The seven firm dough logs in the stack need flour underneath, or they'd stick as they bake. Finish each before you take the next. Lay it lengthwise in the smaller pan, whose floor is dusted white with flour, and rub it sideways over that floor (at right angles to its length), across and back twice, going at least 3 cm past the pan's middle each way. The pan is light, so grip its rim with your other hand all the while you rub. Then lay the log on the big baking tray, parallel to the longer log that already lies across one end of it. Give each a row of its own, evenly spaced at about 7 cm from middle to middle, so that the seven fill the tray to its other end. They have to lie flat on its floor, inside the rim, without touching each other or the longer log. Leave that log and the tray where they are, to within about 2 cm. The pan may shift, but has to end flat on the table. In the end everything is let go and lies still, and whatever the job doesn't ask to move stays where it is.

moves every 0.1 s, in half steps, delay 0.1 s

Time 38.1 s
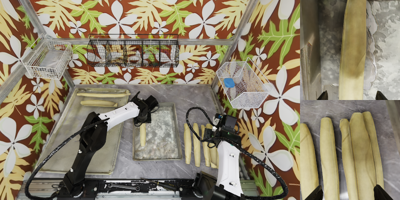C551 R586689338511588546597501476058 L488707373497596527600501509057

R520486493501470501500 L505568482487506501500
R496488504501474501500 L506562486490506501500
R487490509501480501500 L506556486490504501460
R490490509501486501500 L505552488490504501460
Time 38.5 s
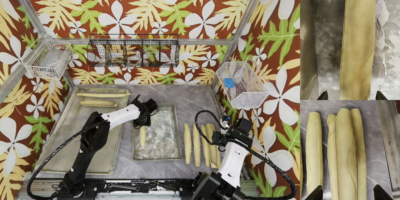C551 R593688336507588546599500483058 L488713372496597524600502508048

R493490507501490501500 L502548485489504502462
R493490507501492501500 L500552482487504504480
R494492505501494501500 L512494492493504495492
R496496504 L520432501499504490500
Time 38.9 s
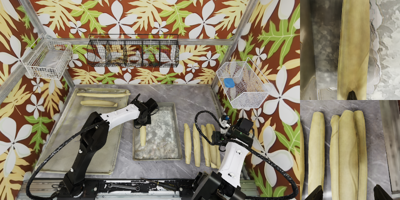C551 R592687336506588547599500487058 L489711373498596526600500508000

R497498503 L514388501499502490500
L508358500500502492500
L452380503495480497500
L402414508490460501500
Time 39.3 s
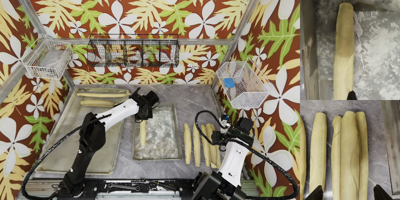C551 R592687337504588547599501488058 L492695376503595531600494508000

L345478516481436506500
L315520524478418509500
L315532540483410505500
L330526551489408502500
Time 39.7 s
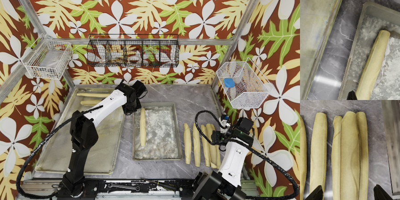C551 R591687337504588547599501489058 L469688381493596526592496539000

L340520555494408500500
L341526557493408501500
L339538551489408502500
L335542546486408502500
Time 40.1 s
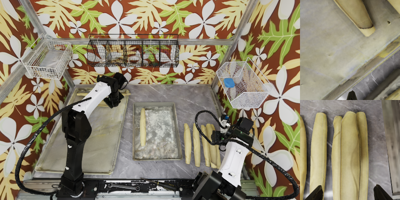C551 R591687337504588547599501489058 L442687393484597521563494577000

L338552535492412500500
L344558527499414499500
L385592509492432500523
L426622505483450499523
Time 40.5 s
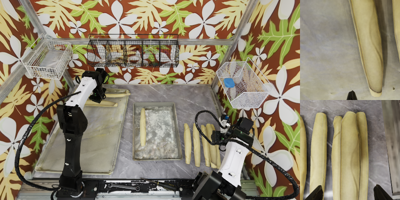C551 R591687337504588547599501489058 L415691402478597513522491597003

L468640497476472500516
L496640487475488499500
L505610488482494498500
L505586488487496498500
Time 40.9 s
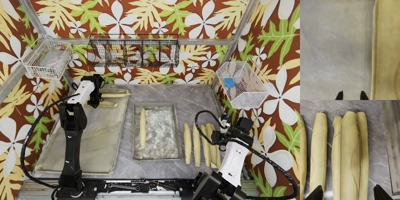C551 R591687337504588547599501489058 L407707402476597502506500600022

L505564493492496497528
L505552490490498498528
L506544489490498498514
L506544486490498498500
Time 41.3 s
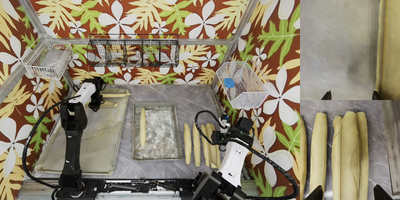C551 R591687337504588547599501489058 L407711402476597502506499600049

L512508495493498498500
L518470505497498497500
L532426493503500497500
L543400473507500496500
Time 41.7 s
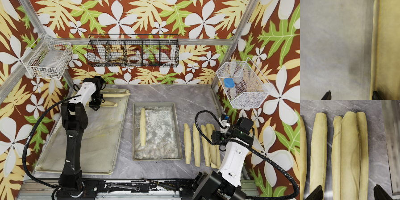C551 R591687337504588547599501489058 L408709405476597505505496600049

L548422446496500498500
L551434443493500498500
L533462459493498498500
L516484470493496498500
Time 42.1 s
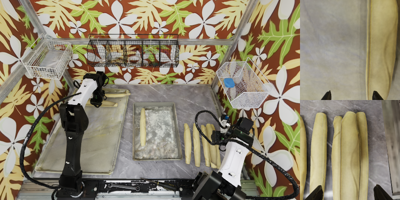C551 R591687337504588547599501489058 L415698401476597507506494600049

L504492478493496498500
L501492480
L501490483
L502490485
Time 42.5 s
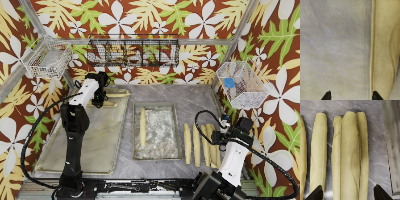C551 R591687337504588547599501489058 L417697399476597506506496600049

L502490487
L503490492
L503492497
L503494500
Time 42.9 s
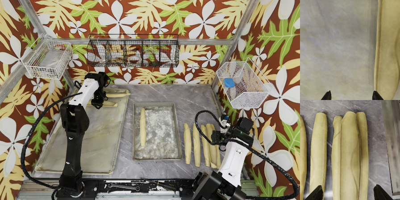C551 R591687337504588547599501489058 L417697398476597503505498600049

hold
hold
hold
R500536503494500503500 L500494503
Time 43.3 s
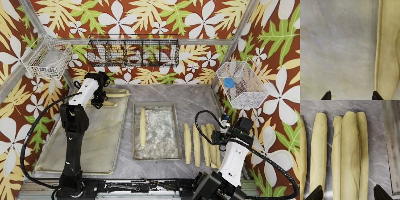C551 R591687337504588547599501489058 L417696397477597503505498600049

R498572507487498506500 L500492503503500500500
R499606511484498506500 L500492503
R499622511484498506500 L500494503
R504604510493500501500 L499496501
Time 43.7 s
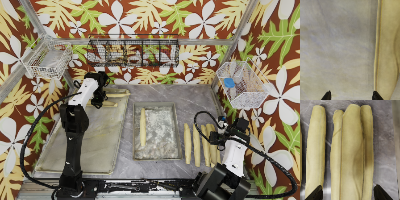C551 R591697338500591542600504491058 L417696397477597504505497600049

R508582509
R508560506
R505548503
R503538500
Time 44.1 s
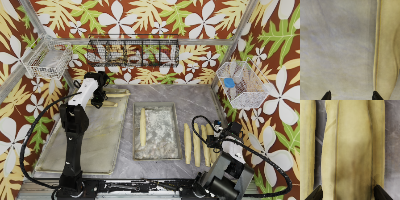C551 R591709339500592540600503492058 L417695397477597504505497600049

R499536496
R496532493496502501460
R493530490494502503460
R492526488496502504460
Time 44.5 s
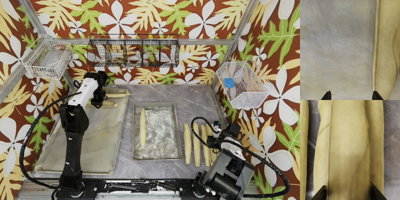C551 R592712341502591542600502491047 L417695397477597504505497600049

R491526487496502504460
R501470501503502497460
R512416516512502492490
R502376517512502492490 L518498473503514506493
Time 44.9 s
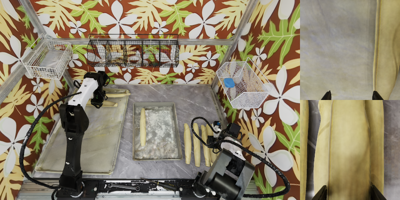C551 R592711341502591541600501491047 L417695397477597504505497600049

R490354519512500495490 L538494447501528510493
R430408515503498500490 L568492414505550517495
R375474505491498508490 L597488413513568521500
R340538504480500510490 L607496407517578525500
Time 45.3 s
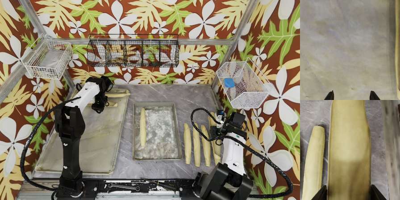C551 R588690347506587549600496495047 L423695384473596505519500598043

R347566506474508507490 L605500414520580525500
R362544532486516502490 L599504419523580525500
R371514560500522497490 L598504417523578525500
R371494575512522495490 L599502416527578524500
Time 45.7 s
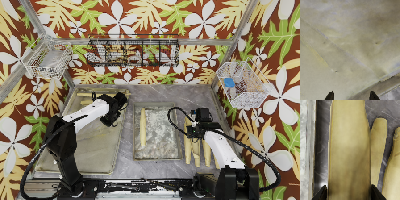C551 R558699349498593536600499507047 L441694363470592523558499581043

R368482589520522495490 L602500413529578523500
R365490586521520497490 L602500411529576520500
R364500576516520497490 L605498411530576519500
R364504574513518496490 L608500411532574517500
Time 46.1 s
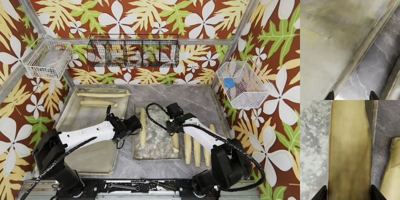C551 R533700358501593537600496508047 L459695344478586546588497548043

R362502573513516496490 L610502409533572513500
R366504567513512496490 L585524439528554510500
R374508557510510493490 L560544468522536507500
R406508542506510492490 L530536500517516507500
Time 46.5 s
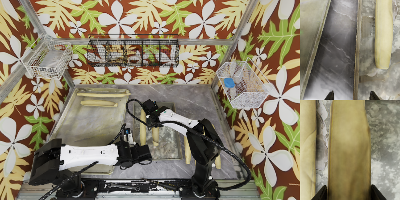C551 R506703369501592540600496508047 L475697327495579561599497512043

R433506533505510490490 L518526511512508508500
R479500519505512490490 L512514511508504506500
R508496512505512490490 L508510509507504507500
R521494508503510492490 L505512506505504509500
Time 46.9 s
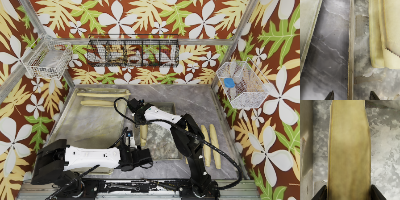C551 R492705373501591541600495507047 L477699328497577564600497509043

R519494510503508492490 L503512506505504509500
R515492511505506493490 L503510503504504507500
R514494512506506495490 L503504503
R512498511506506495490
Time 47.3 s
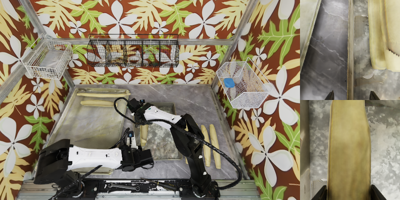C551 R493704373504591540600493506047 L477701328495575565600499507043

R510500508504504496490
R507500505
R503500503
hold
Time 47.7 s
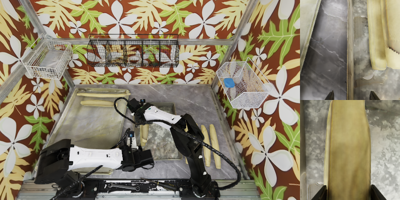C551 R494704374506590542600491504047 L477701328495575566600500507043

hold
hold
R504534499496500498490 L497534497498500504500
R510568496493500495490 L496566496498500507500
R509584495493500495490 L495582497498500507500
